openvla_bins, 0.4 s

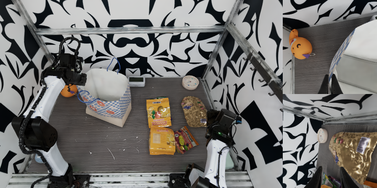R 377 105 803, 26 -32 91, 18 94 28, 32. L -344 -80 860, -4 1 100, 98 17 4, 4. Camera 889, 0 -62 -78

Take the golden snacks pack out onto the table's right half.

128 128 128 128 128 128 91 126 137 133 124 129 122 0
